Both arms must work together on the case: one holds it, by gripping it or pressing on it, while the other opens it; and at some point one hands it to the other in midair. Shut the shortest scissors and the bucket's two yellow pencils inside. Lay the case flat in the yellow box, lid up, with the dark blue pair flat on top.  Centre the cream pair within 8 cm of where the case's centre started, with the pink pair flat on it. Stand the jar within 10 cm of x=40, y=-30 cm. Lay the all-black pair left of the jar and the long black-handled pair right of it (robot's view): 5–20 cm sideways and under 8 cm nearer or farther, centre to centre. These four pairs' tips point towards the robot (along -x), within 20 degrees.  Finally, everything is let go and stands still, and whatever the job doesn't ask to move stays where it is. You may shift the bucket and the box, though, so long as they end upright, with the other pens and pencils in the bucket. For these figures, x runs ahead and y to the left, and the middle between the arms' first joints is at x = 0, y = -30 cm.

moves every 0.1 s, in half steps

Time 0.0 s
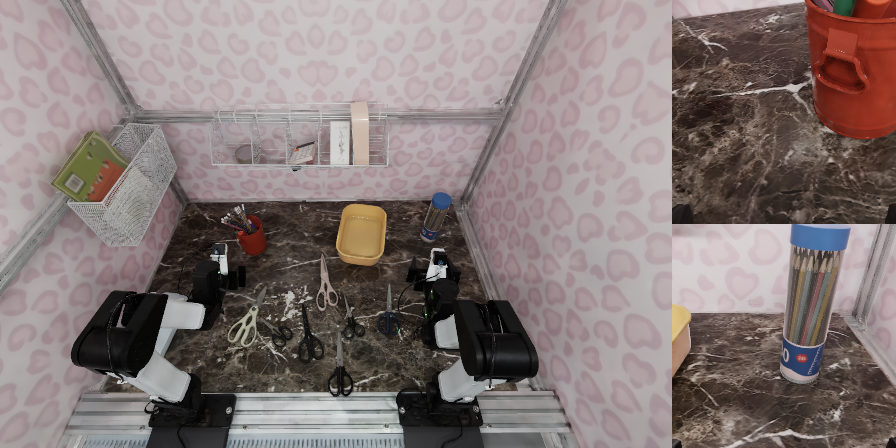C550 R573689376514516598599495487090 L412703381486546588599515508089

L485496478491500499500
L470494452480502498500
L457486431474502497500
L451484421470504496500
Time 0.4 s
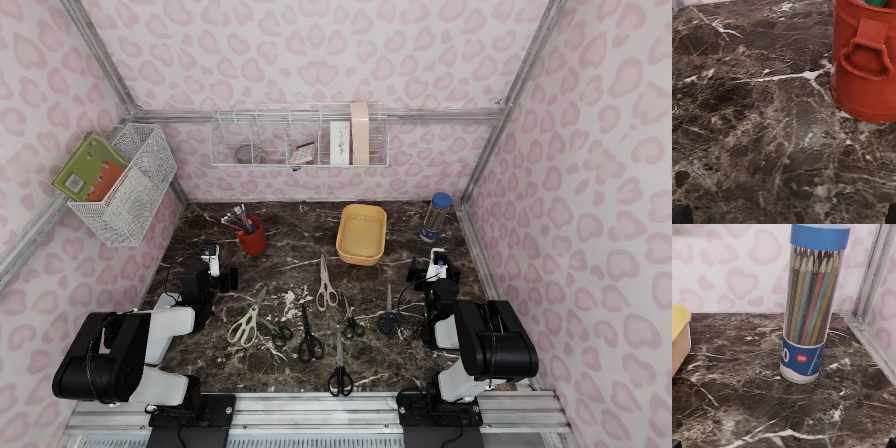C550 R573689376514516598599495487090 L406699375485550585599514509089

L460502417463508497500
L466520411456510496500
L470520409455512495500
L470508416457512494500
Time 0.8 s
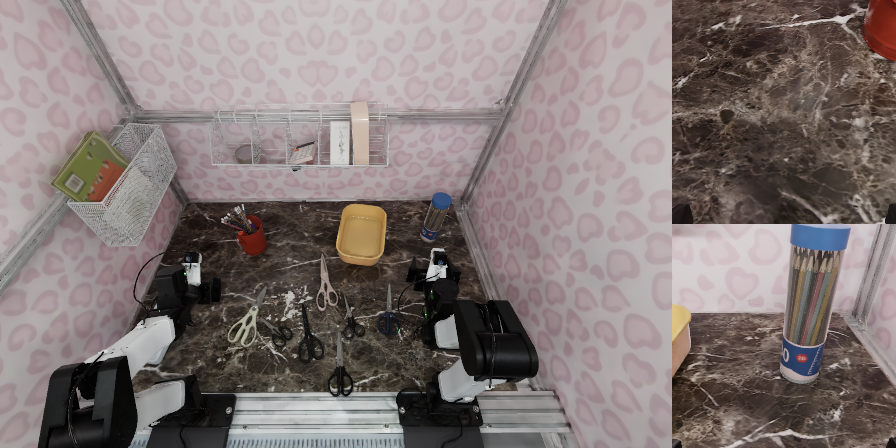C550 R573689376514516598599495487090 L398699362486565575599513507089

L471494419462514494500
L471490419462516494500
L475492416463516492500
L476492414463516492500
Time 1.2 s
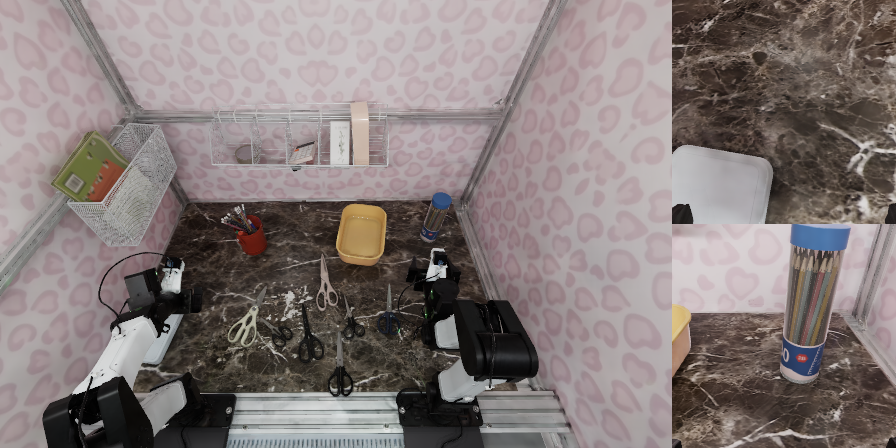C550 R573689376514516598599495487090 L389697350488577562599511505089

L477490415463518492500
L479486416466518492500
L478484418467518490500
L479486416465518489500
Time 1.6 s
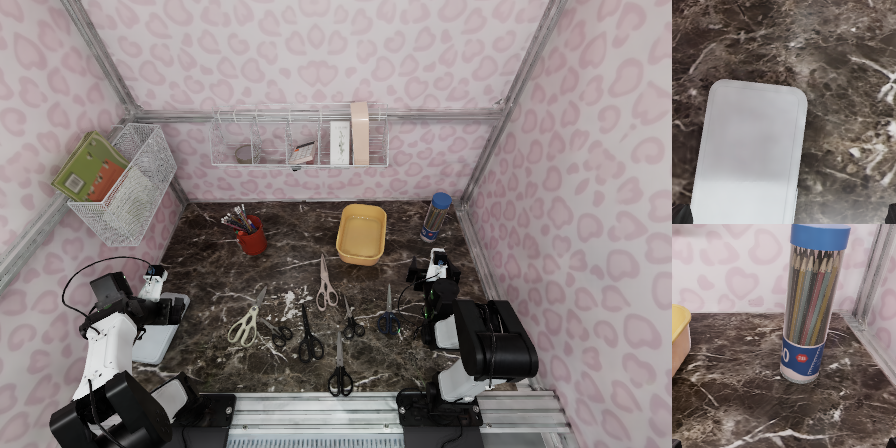C550 R573689376514516598599495487090 L382695340490586551599510502089

L481490417465518489500
L482488418466520487500
L487488423470520487500
L489488431474518489500
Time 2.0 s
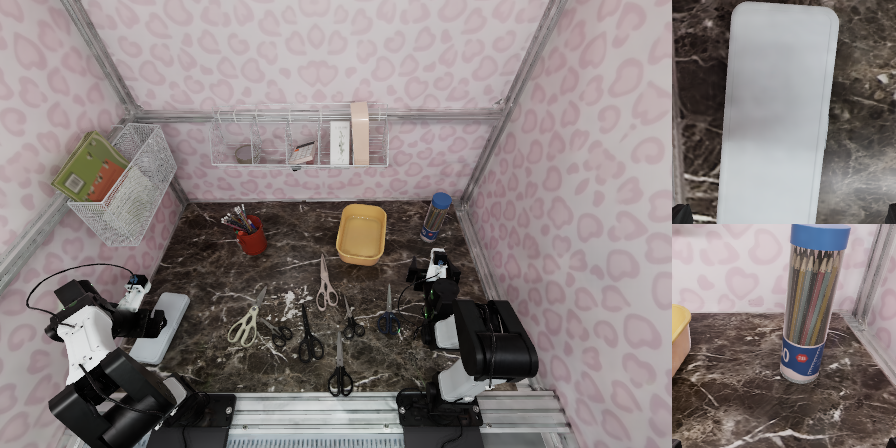C550 R573689376514516598599495487090 L374693327495594534600506498089

L496488442478516490500
L504490461484514491500
L501490466485512494500
L499490469487508495500
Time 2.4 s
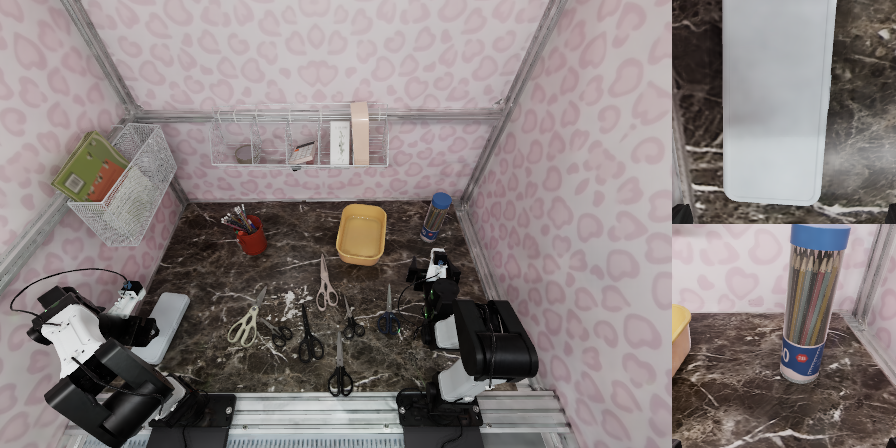C550 R573689376514516598599495487090 L372692321499596527600503493089

L495488469487506495500
L495488472489506496500
L498490476491506495500
L500490477491504495500
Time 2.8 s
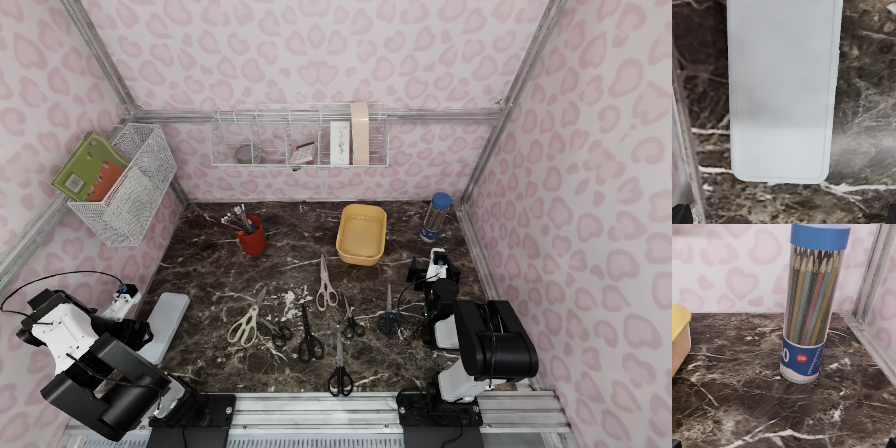C550 R573689376514516598599495487090 L370692318500597523600502492089

L500490477491504495500
L499490478491504495500
L502490485493504496500
L504492489496504495500
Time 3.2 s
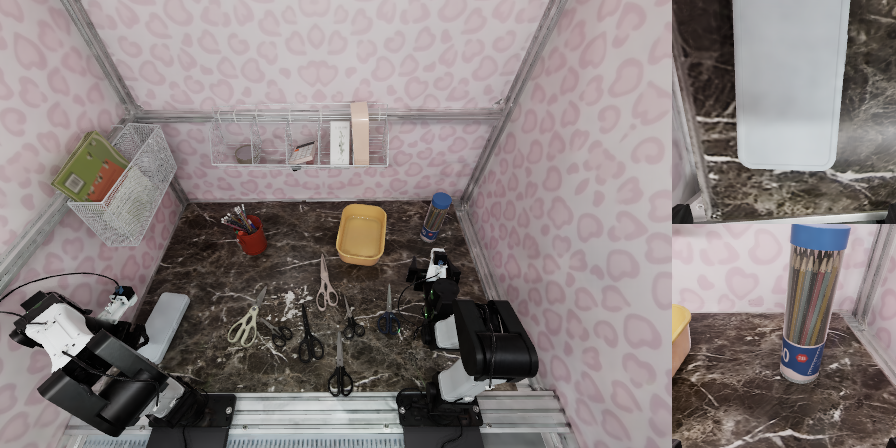C550 R573689376514516598599495487090 L368691316500598520600502491089

L507492492
L507492492
L507492495
L507492495
